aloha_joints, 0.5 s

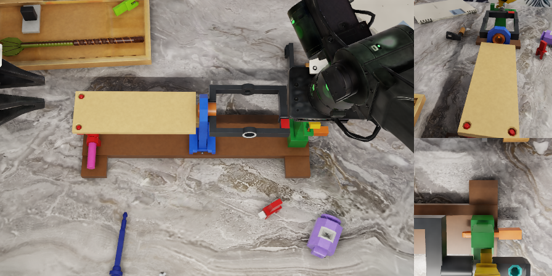R joints 27 92 77 -60 8 25, 319 -173 149, 29 0 -96, 0 -100 0, 14. L joints 14 107 72 -75 74 111, 321 215 165, 13 -96 -26, -99 -14 1, 28. Camera -4 -6 834, 36 -2 -93, 1 -100 3
[0.242, 1.873, 1.255, -1.309, 1.292, 1.932, 0.29, 0.465, 1.599, 1.352, -1.055, 0.136, 0.428, 0.14]

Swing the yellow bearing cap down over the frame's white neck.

[0.242, 1.873, 1.255, -1.309, 1.292, 1.932, 0.30, 0.476, 1.571, 1.305, -1.001, 0.152, 0.436, 0.10]
